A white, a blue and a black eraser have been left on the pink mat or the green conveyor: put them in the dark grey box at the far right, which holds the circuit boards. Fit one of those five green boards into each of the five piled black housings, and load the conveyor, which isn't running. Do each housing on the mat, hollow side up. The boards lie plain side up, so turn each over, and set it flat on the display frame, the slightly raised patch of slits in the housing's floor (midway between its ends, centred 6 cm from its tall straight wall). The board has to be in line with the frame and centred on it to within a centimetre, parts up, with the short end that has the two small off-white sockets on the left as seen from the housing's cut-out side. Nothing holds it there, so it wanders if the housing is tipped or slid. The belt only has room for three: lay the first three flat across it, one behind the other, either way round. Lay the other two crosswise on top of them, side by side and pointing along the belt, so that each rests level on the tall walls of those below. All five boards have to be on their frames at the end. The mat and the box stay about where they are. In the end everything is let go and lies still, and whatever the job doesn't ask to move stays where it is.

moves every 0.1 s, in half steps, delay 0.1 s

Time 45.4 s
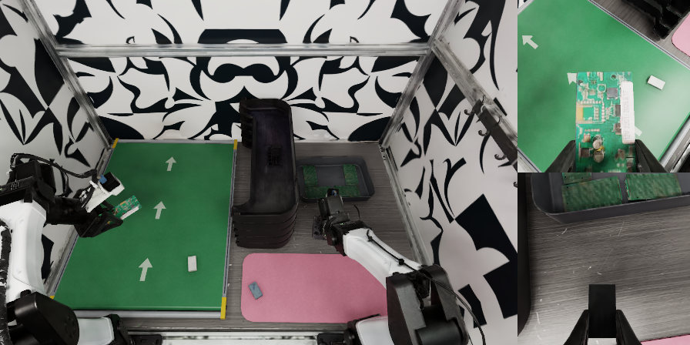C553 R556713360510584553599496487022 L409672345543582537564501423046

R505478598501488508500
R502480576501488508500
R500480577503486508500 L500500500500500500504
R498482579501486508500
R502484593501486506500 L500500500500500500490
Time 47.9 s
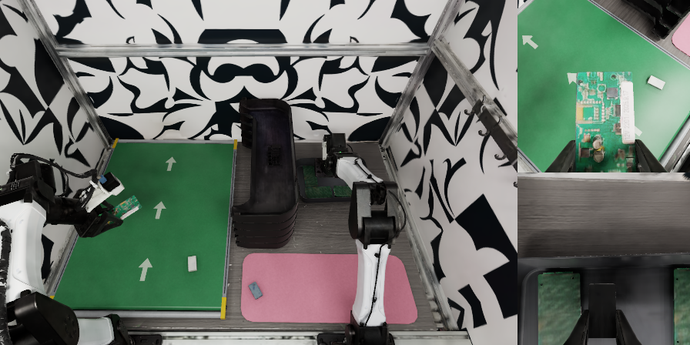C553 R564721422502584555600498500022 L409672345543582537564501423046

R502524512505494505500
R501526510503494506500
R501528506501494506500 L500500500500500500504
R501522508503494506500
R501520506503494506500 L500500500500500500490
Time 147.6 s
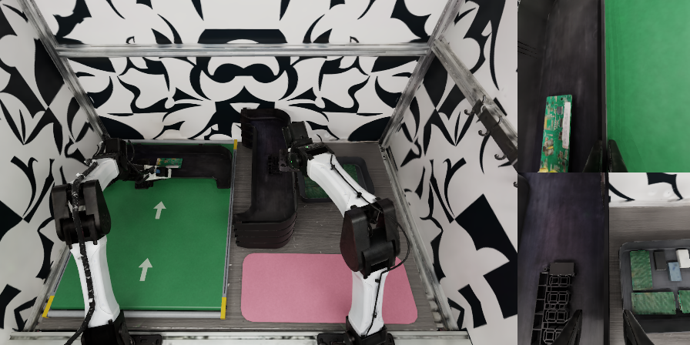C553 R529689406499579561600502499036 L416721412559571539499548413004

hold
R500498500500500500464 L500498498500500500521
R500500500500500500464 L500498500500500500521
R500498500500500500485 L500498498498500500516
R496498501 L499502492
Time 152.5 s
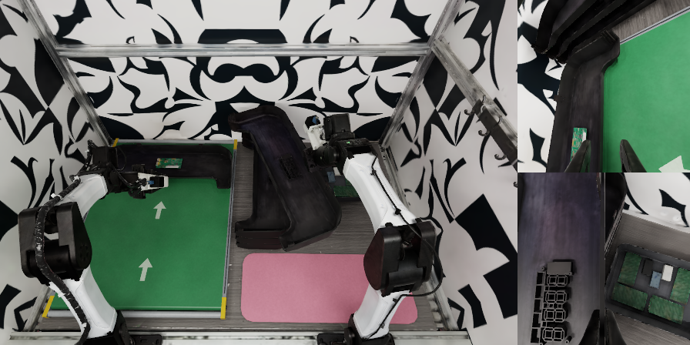C553 R540675396475578558593502537004 L428697391569556546502562421024

R497486446503462508497 L557456458517512478500
R495486444505460509497 L554448463519512477524
R492494437503456510497 L553446461521512475524
R494500426504452512497 L563450439519514473513
R492498437501460510497 L551458457515514478500
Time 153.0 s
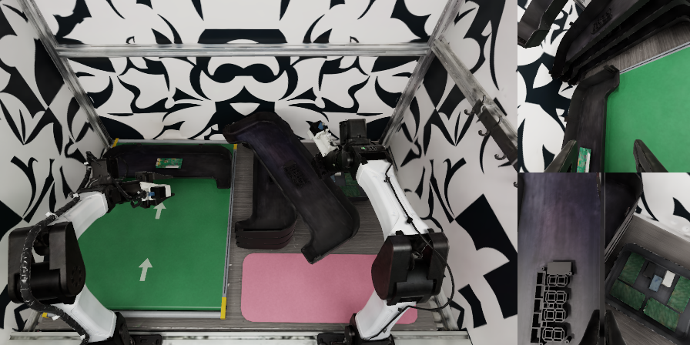C553 R543674390465575556585501553004 L436690381577543548506569428048

R487498431502460512497 L549450459517514478524
R482502424502456512497 L548450453519514477524
R486508413500452514497 L558450434519516475512
R486504425498460514497 L546456452515516480500
R482506422498460514497 L542452454517516480500
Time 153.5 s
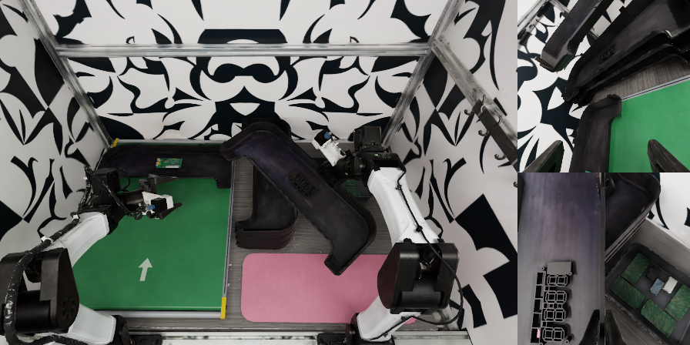C553 R546674384455573552574498567004 L444682371583529547510575435072

R476510414498456516497 L542454448517516480500
R479514400498452516497 L551454429517518480500
R478510414496460517497 L541460446514516484500
R474510411496460517497 L540454448516516484500
R469510405496456519497 L539456444516516482500
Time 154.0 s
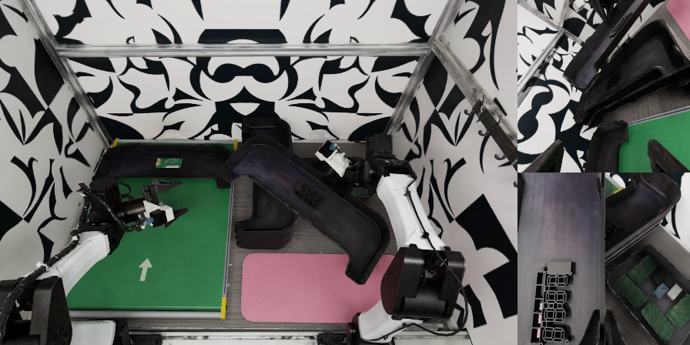C553 R548675377447570547561493579004 L451674361589516544513581443072

R470514395497454521497 L545456427515518480500
R469510407493462521497 L535462445514516484500
R465510404493462521497 L531456445516516486500
R458510399493458523497 L532458439516516484500
R459516386493454523497 L538456422516518482500
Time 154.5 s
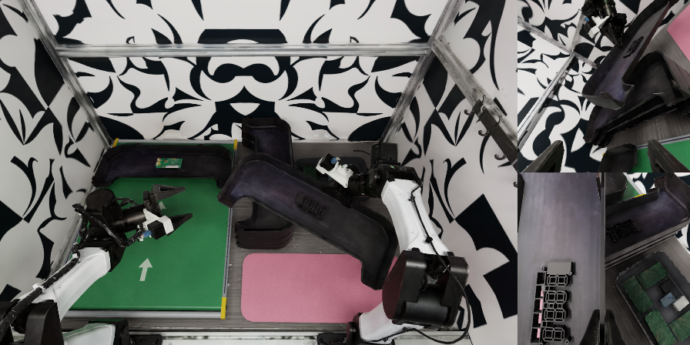C553 R548677370440569540546489588004 L456666351592504538517585450072

R461510400489464524497 L529466442512514486500
R453512393487460526497 L525462446514514486500
R448512386487458526497 L523464448512512486500
R446514380486458528497 L525472442510514487500
R446510384482462529497 L520474453509510489500
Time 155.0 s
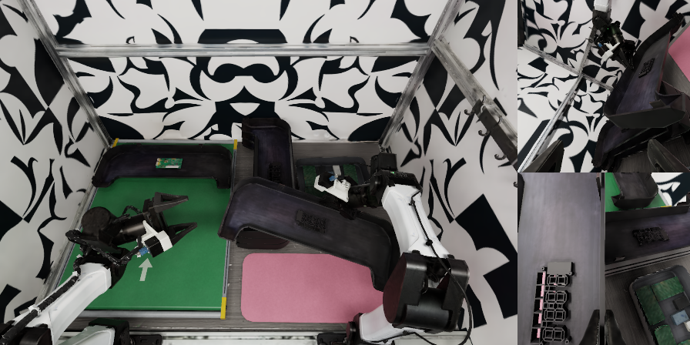C553 R545681360433568530526484595004 L462659340595493529519588457072

R448504394482468529497 L512484470505508489500
R451498402480472529497 L510492481501504492500
R451496406478476529497 L508500485497504494500
R452494410476480529497 L508502487497504494500
R454494413476484529497 L507502489
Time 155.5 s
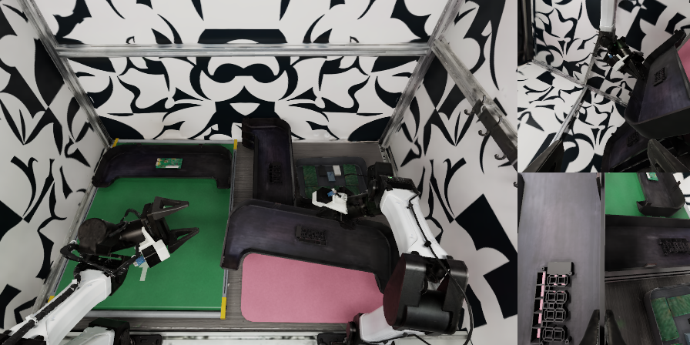C553 R543685353429567521512482598004 L463655335596488524521590461072

R456492415474486530497 L505504493
R457490417474486530497 L503506496
R457490417474486530497 L504506497
R457490419471488528497 L504508497
R459488423471490528497 L504510497
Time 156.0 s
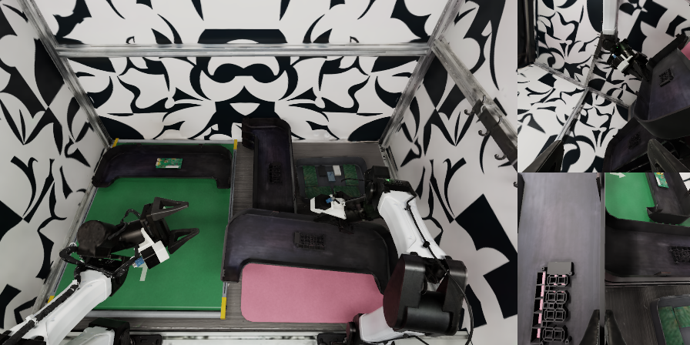C553 R541686350427566517505481598004 L464654334596487523522590461072

R464484428471492528497 L504508497
R466484430471494528497 L502506502
R466484430469496528497 L501502504
R467484432469496526497 L501502506
R469484437471498526497
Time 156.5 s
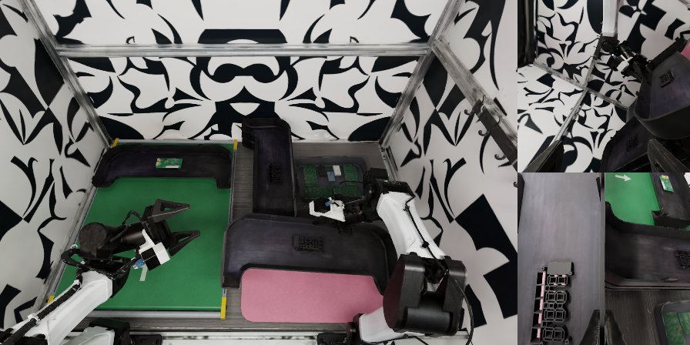C553 R539686348426565514503482598004 L464655333596486523522589460072

R475482449475498522497
R479484460478500519497
R484486470481500513497
R489492477485500508497
R494496483488500504497
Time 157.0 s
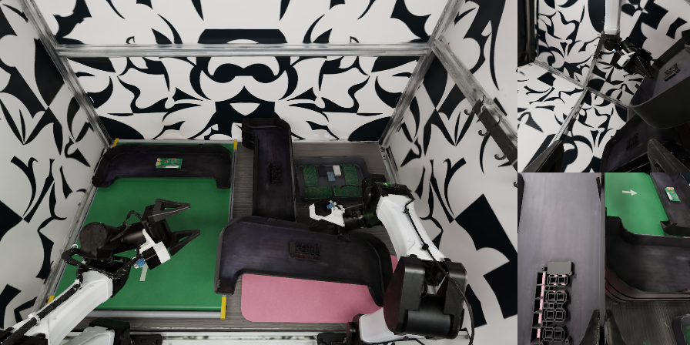C553 R536684342420559508503490599004 L464655333596486524523589460072

R499500490492502501497
R501500496
hold
hold
hold
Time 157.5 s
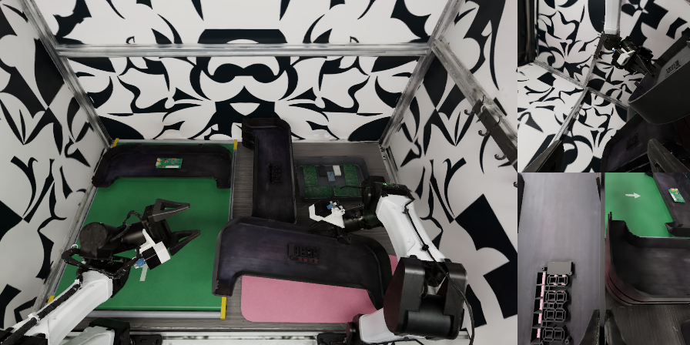C553 R536684340419558506503494600004 L464655333596486524523589460072

hold
hold
hold
hold
hold
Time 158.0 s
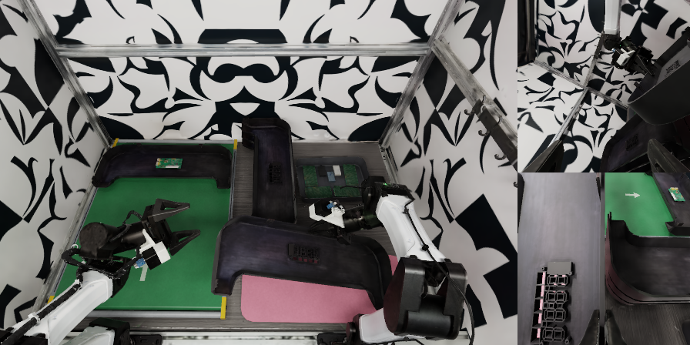C553 R536684340419558506504495600004 L464655333596486524523589460072

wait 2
R504508497
R505512493499498496497
R510528487499496492497
R516542484498494486497
R524564483495492478497
R531578488497490474497
R538588499496492470497
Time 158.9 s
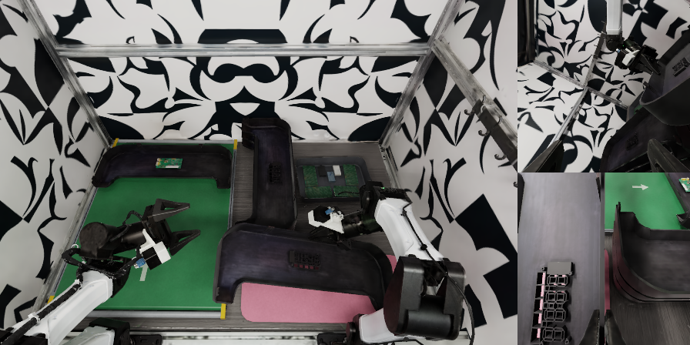C553 R536689337421561502502498600004 L464655334596486524523589460072

R541600507492492469497
R546606514490496469497
R549604516490498469497
R542578511495498476497
R538570509495500478497
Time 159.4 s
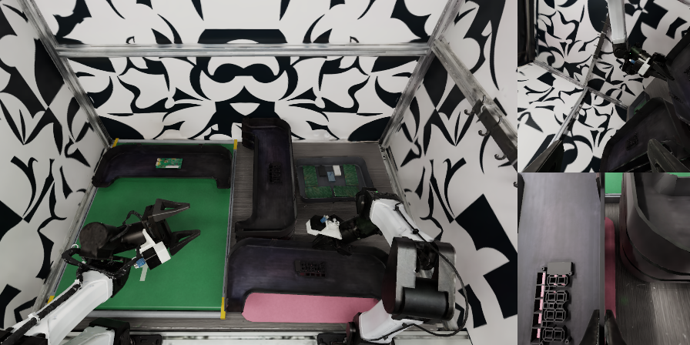C553 R541704338430571496500504600004 L464655334596486524523589460072

R535566507495502480497
R533568506492502483497
R531566504492502485497
R527558503494502487497
R522550501494502487497
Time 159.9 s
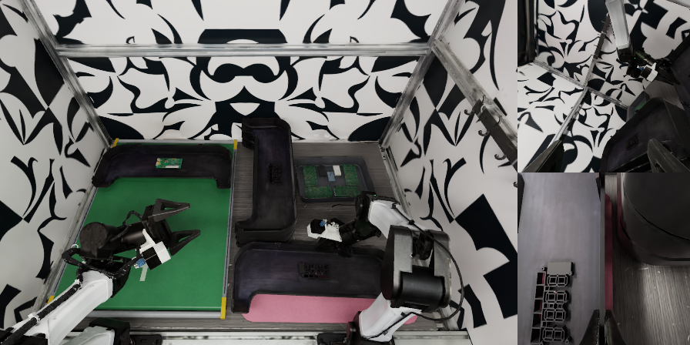C553 R545713339434575496501506600004 L464655334596486524523589460072

R520544499494502489497
R518536498495502491497
R518536496493500491497
R515538494493500493497
R515540492493498493497
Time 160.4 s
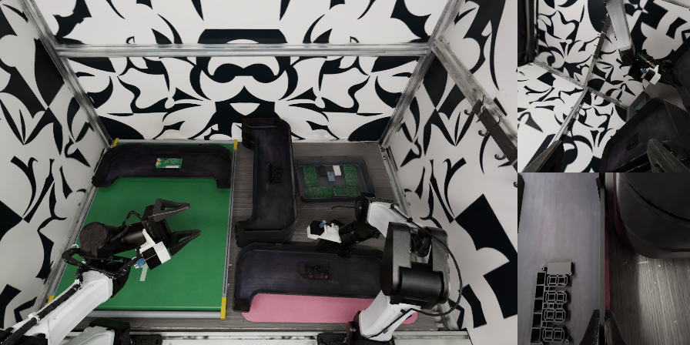C553 R546716340436577497503506600004 L464655334596486524523589460072

R515540492495498493497
R515538490495498493497
R515534490495498493497
R515530492495498493497
R515528492495498493497
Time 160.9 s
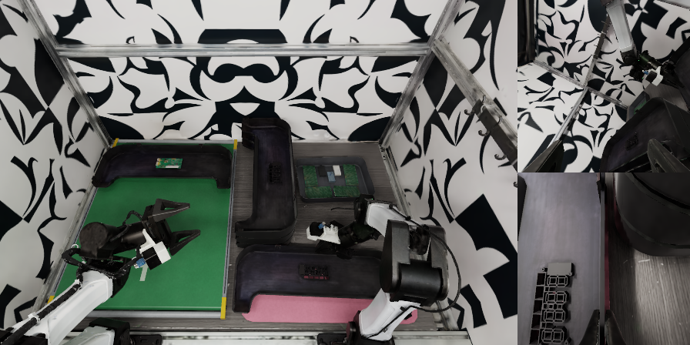C553 R546718341436577498503506600004 L464655334596486524523589460072

R515526492495498493497
R513522492495498493497
R509514493497498494497
R504506497
hold
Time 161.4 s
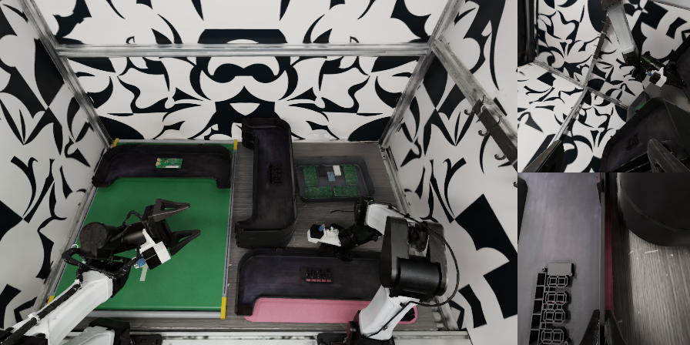C553 R548722339439579495503509600004 L464655334596486524523589460072

hold
hold
R500498500500498500521
R500498500500498500521
R500498500500498500516
R501498504
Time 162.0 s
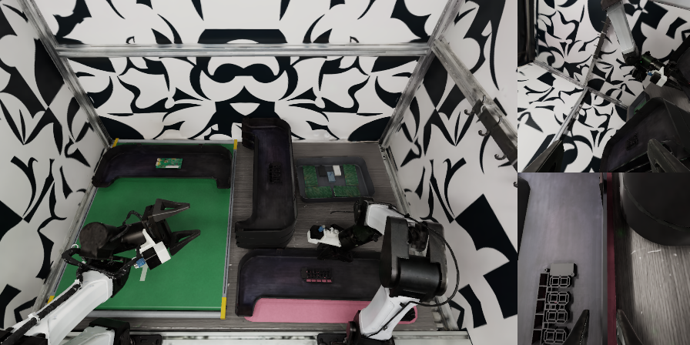C553 R548722339439579494503510599023 L464655334596486524523589460072

R501500506
R501500506
R501492506
R501486506
R501468504
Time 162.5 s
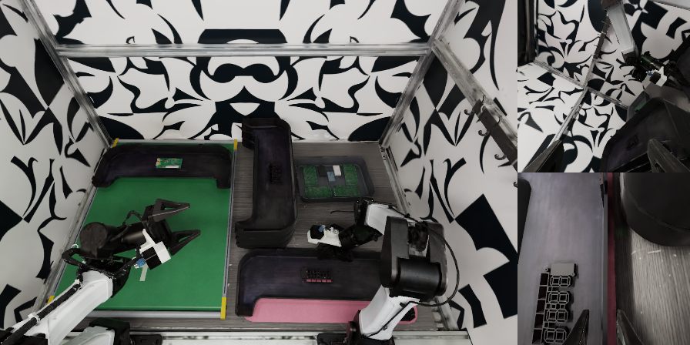C553 R548721339439579494503509600023 L464655334596486524523589460072

R500452500
R503438508500506498500
R508430515502510498500
R519440536497522494500
R527456549493534493500
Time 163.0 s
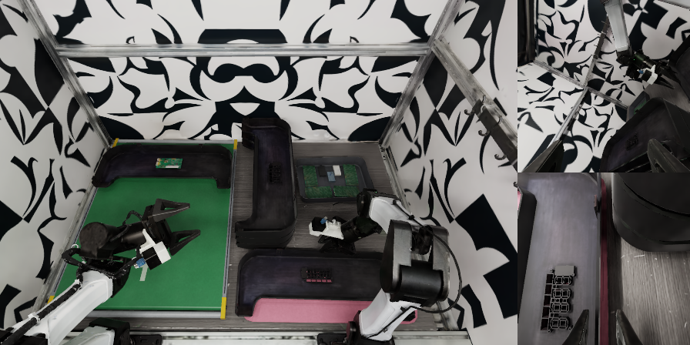C553 R549713342439579496504508600023 L464655334596486524523589460072

R537472564491544491500
R542486571487548490500
R536498556487540490500
R538504561489540489500
R541502569490544487500
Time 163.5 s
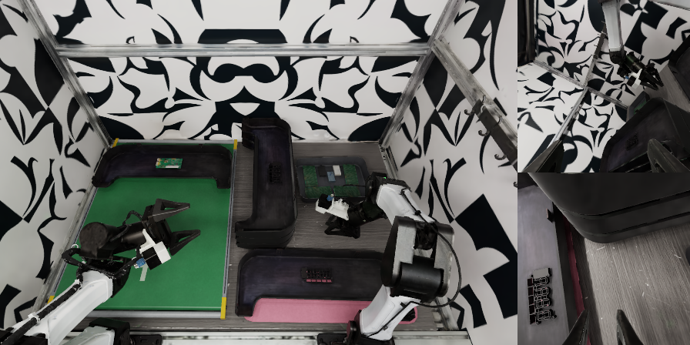C553 R554707354442581506526511596023 L464655334596486524523589460072

R539502563494538489500
R542500573496542488500
R547502577494546487500
R541502569496538488500
R544502575496542486539
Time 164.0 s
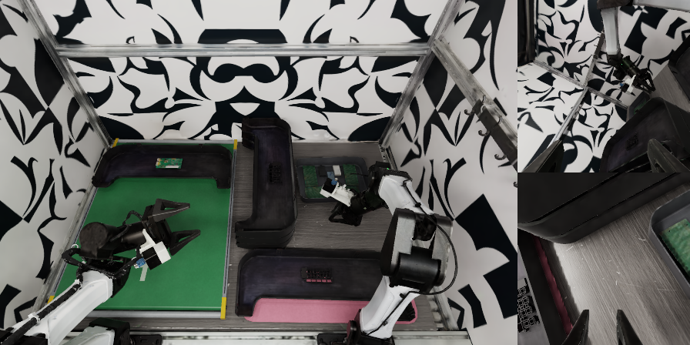C553 R560707365448584513547515587023 L464655334596486524523589460072

R549502578496546486539
R541500569498540488520
R546500575498542488500
R549500578498548486500
R543500569500540488500
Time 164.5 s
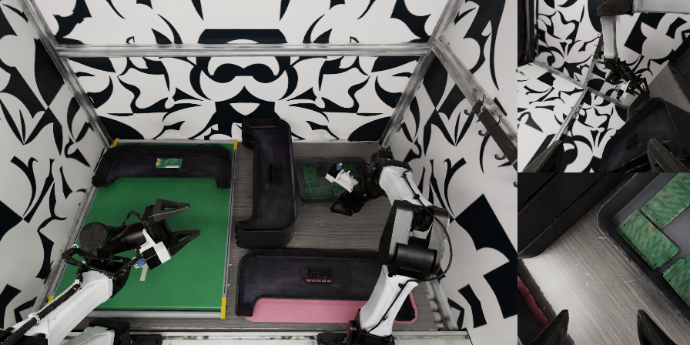C553 R565707377456587520565516574062 L464655334596486524523589460072

R546502573500544488500
R551502578498548488500
R543502567500540488500
R546504571500542488500
R548502574500548488500
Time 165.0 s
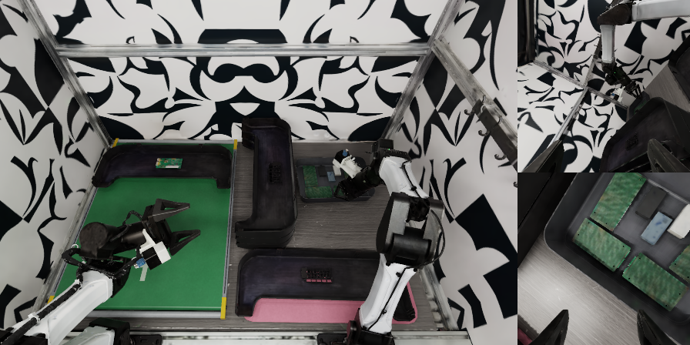C553 R572707388466590526581514557062 L464655334596486524523589460072

R557502591502554486500
R559504593502558486500
R559508591502560484500
R556508585502558486500
R542506561502546488500
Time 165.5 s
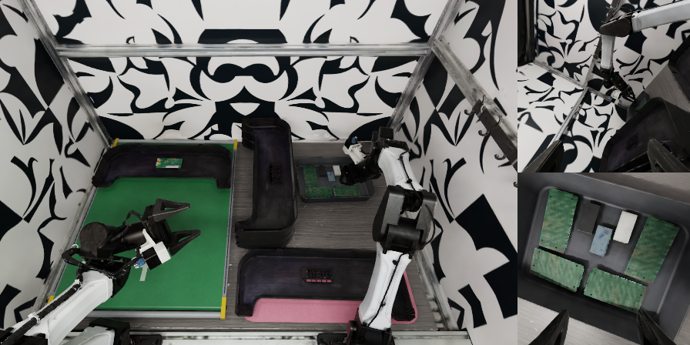C553 R581708403480593533595509531062 L464655334596486524523589460072

R535508552503540490500
R528508547503538490500
R527508553507534489500
R520508542505528489500
R517510534505522491500
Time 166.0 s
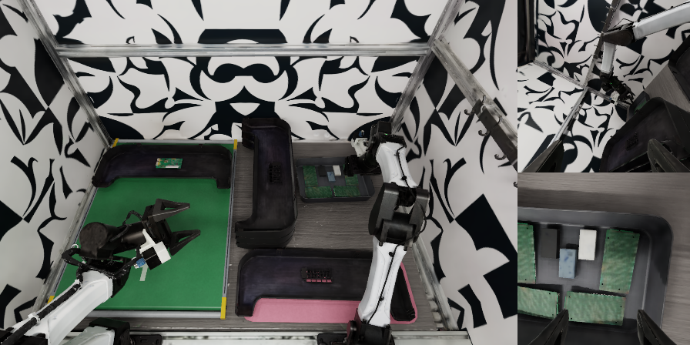C553 R587711411492594534599505510062 L464655334596486524523589460072

R514510532507518491500
R514510532507516491500
R514510532509516491500
R511506535511514490500
R508508531511510492500
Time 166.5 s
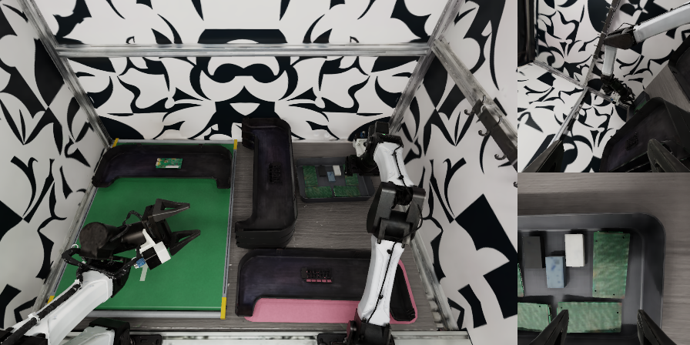C553 R589714412496594533600504502062 L464655334596486524523589460072

R508512531511508492500
R508512529509506493500
R505514526509506493500
R505512524507506493500
R505506524509506493500
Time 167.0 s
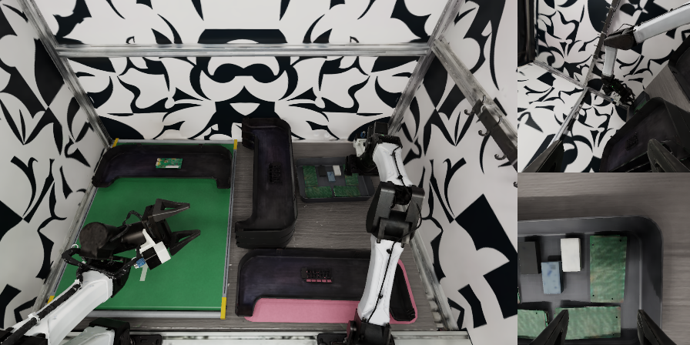C553 R589715413497594534600503500062 L464655334596486524523589460072

R505506524509506493500
R503506524509504493500
R503506520507504495500
R502506514
R503504508
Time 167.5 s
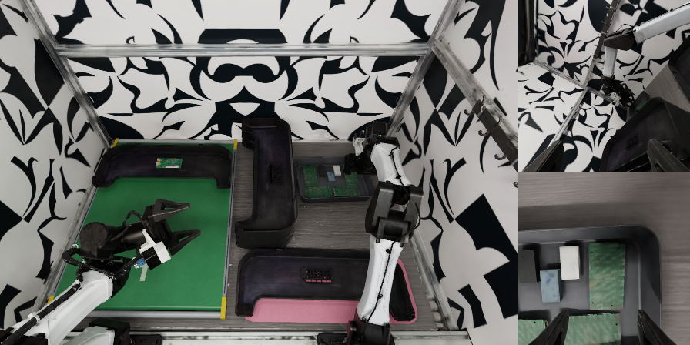C553 R589715416500593537600501498062 L464655334596486524523589460072

R504502501
hold
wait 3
R502504498
R502510498
R504524499
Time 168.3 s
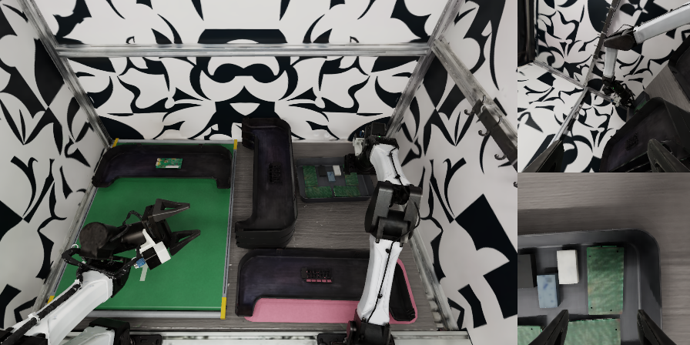C553 R590716416501593537600500498062 L464655333596486524522589460072

R504532501
R506524503
R507528505
R507526505
R505528505
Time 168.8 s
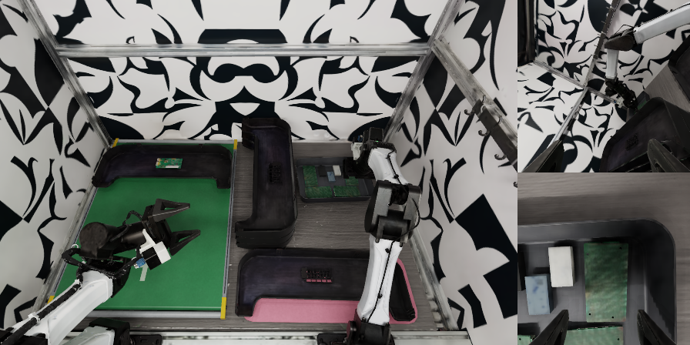C553 R589721416501593537600500498062 L464655333596486524522589460072

R504524503
R505520505
R504518503
R504518503
R504516503
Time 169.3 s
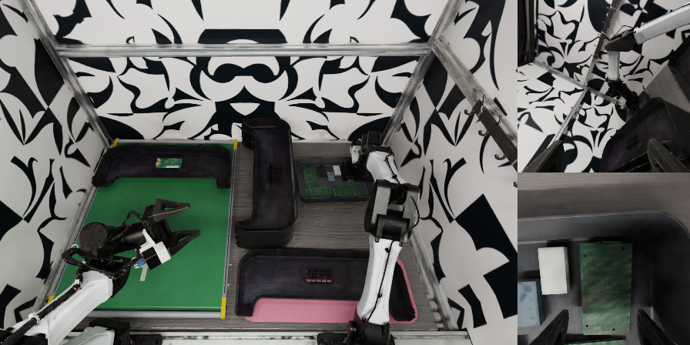C553 R589726416501593537600500498062 L464655333596486524522589460072

R504514503
R504512501
R504508501
R504506499
R504504501
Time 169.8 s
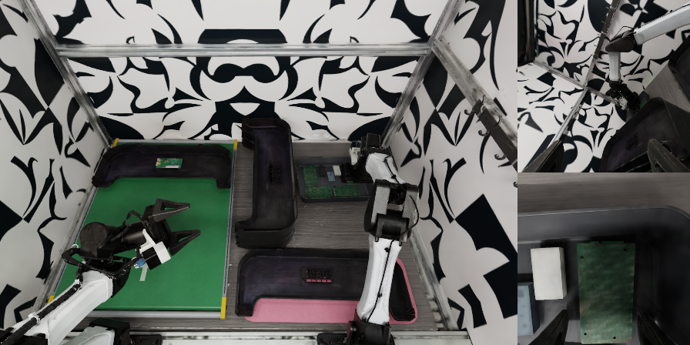C553 R590728416501593537600500498062 L464655333596486524522589460072

R504504499
R504504499
R502504500
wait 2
R500502500498498500478
R500502500498500500478
R500502498498500500487
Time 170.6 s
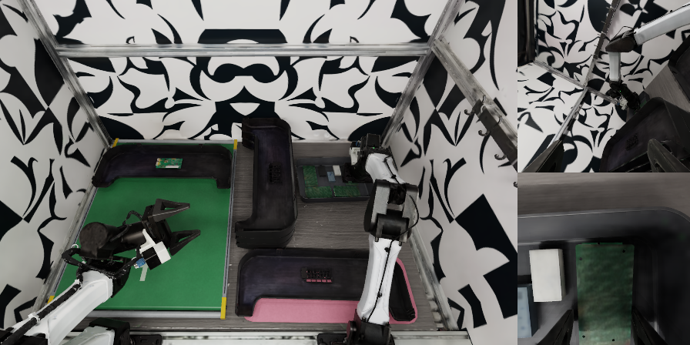C553 R590728417501593538600500498050 L464655333596486524522589460072

R500502498498500500493
R500502498498500500493
R500502498498500500493
R500494498
R497486496
R496464497
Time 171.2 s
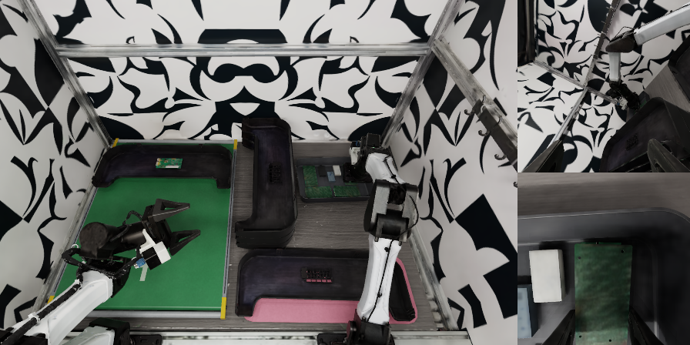C553 R590728417501593537600500498047 L464655333596486524522589460072

R493442495
R485416490501500504490
R478398487503500508490
R480408488505500505490
R463398479508502513490
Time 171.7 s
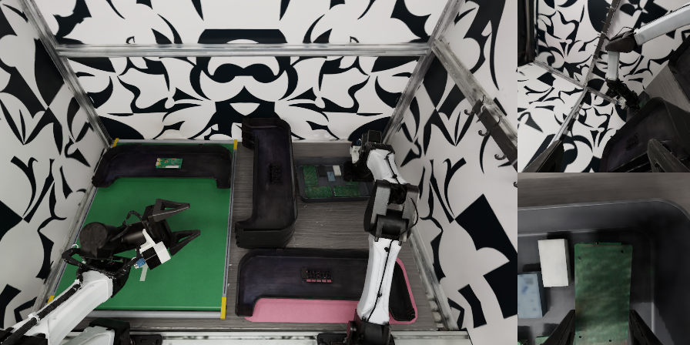C553 R589725414499595532600501497047 L464655333596486524522589460072

R446386473509502519490
R437384470511502523490
R428392459508502527490
R423408450504502530490
R417418440500504532490
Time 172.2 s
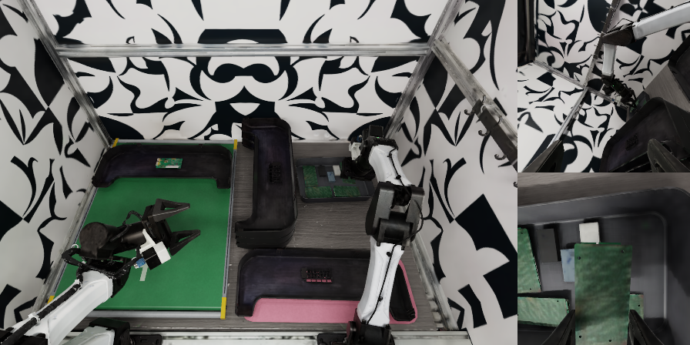C553 R582714408490595530599511496047 L464655333596486524522589460072

R431428455502504528490
R431426455504504528490
R429422453504504530490
R421420440502504532490
R433422454506502527490
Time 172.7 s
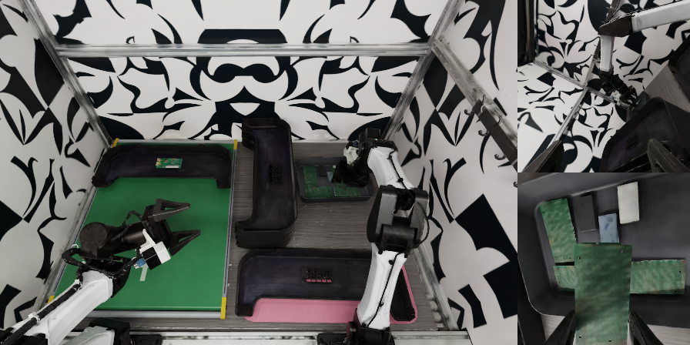C553 R571709398477594525596526491047 L464655333596486524522589460072

R431422455506502527490
R429424451504504530490
R421426438500504532490
R433430450504504528490
R433428450504504530490
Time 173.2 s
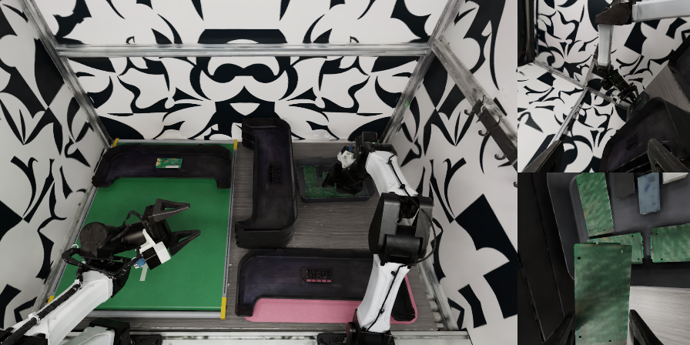C553 R560703388464590522591540487047 L464655333596486524522589460072

R430428447504504532490
R423426440503504534490
R433430452506502527490
R433426454506502529490
R431430451504502532490
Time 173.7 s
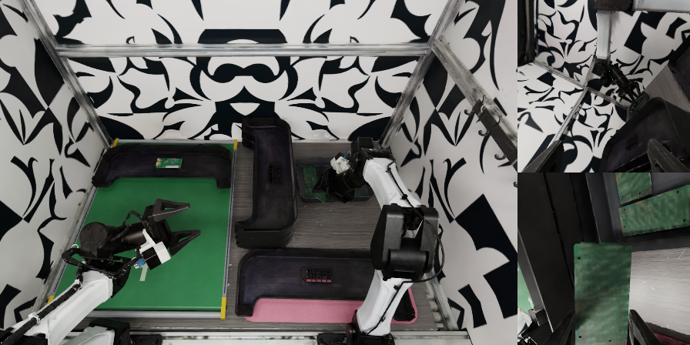C553 R549697379451585520584552482047 L464655333596486524522589460072

R423430440503502536490
R435434452504502530490
R435428452506502531490
R433428452504502534490
R425428439503502536490
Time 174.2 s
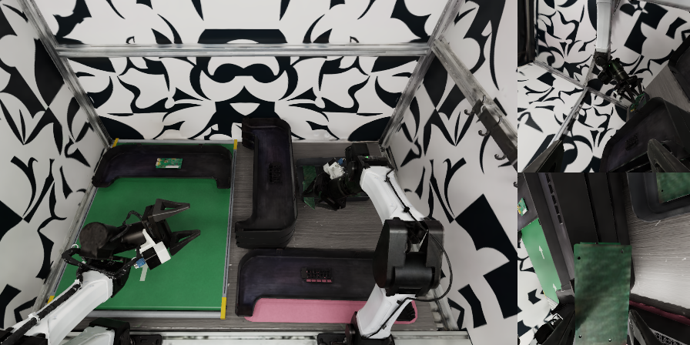C553 R539691370440578518575563478047 L464655333596486524522589460072

R437432452504500532490
R439430450504500534490
R439430448503500534490
R429430435501498538490
R441434447504498532490
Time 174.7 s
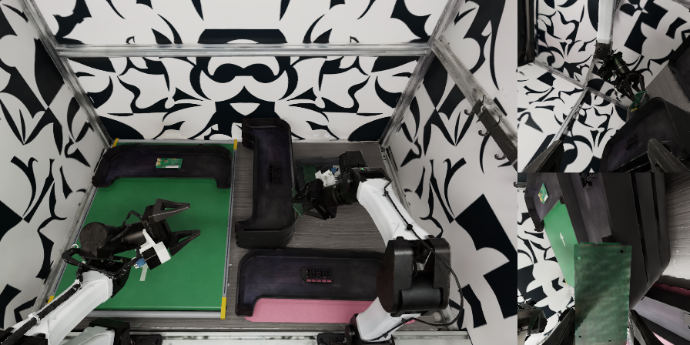C553 R528685360429568515563572473047 L464655333596486524522589460072

R443430447503498534490
R442430445501498536490
R434428432499496538490
R446434443503494534490
R448430444501494534490
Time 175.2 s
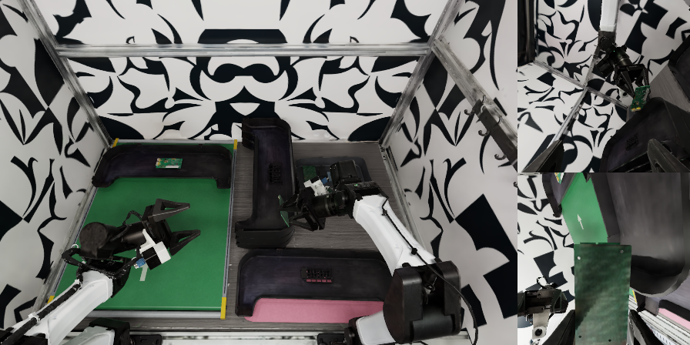C553 R518679350418557512551580469047 L464655333596486524522589460072

R448428442499494536490
R442428427497490539490
R454432440500492532490
R456426441501490534490 L503500494
R456426439499490534490 L509500489500504500500
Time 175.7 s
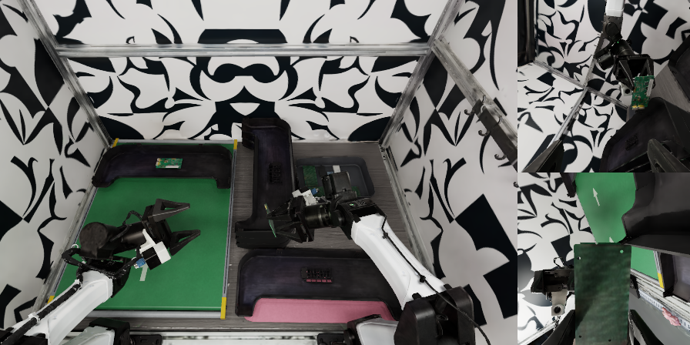C553 R509672340410544507539585464047 L464655333596486524522589460072

R452424424495486537490 L512500484500506500500
R461430437500488532490 L509500489
R466424438500486532490 L515500480500510500500
R467422434498484533490 L524500469500514500500
R466420424497482535490 L531500460500518500500
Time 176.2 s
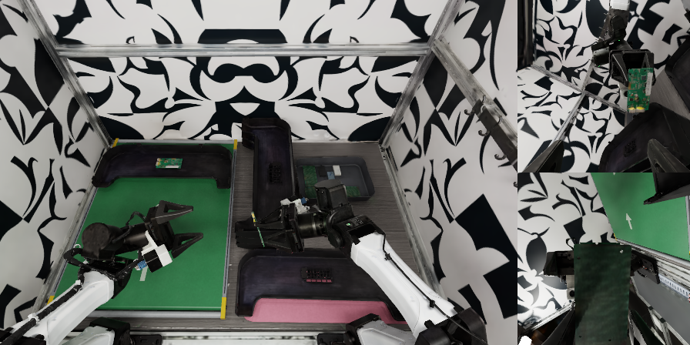C553 R501665330405531499528587459047 L467655331597486519520589459072

R475426433500484530490 L524500467500514500500
R482430440502486528490 L520500469500514500500
R487434447503488526490 L520502471500514500500
R489440447505488524490 L522502469500514500500
R493444450507488521490 L519502473500512500500
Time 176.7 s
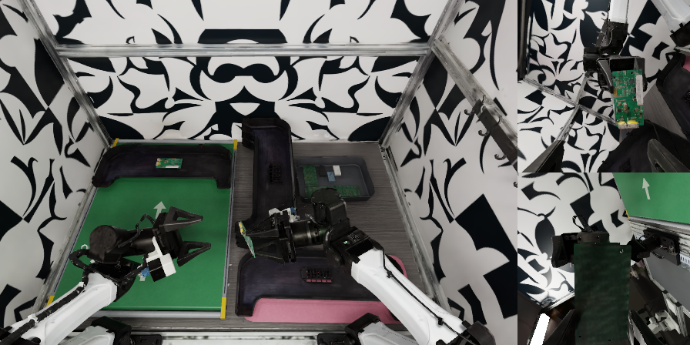C553 R495658320402518491521586453047 L472655324599486508516589457072

R496446456509490519490 L513502480500508500500
R499452460508490517490 L510502485500506500500
R499456462508490517490 L510502487500506500500
R501460462510492517490 L508502487500506500500
R503462461510492515490 L508502487
